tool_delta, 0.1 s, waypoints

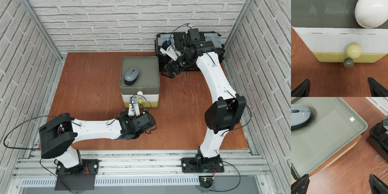R 103 651 551, -52 80 30, 60 9 80, 90. L -65 801 392, -1 56 83, 100 -1 3, 90. Camera 908, -1 86 51, 100 2 0

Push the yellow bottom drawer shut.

R525490482501512492501 L497491489501497503501
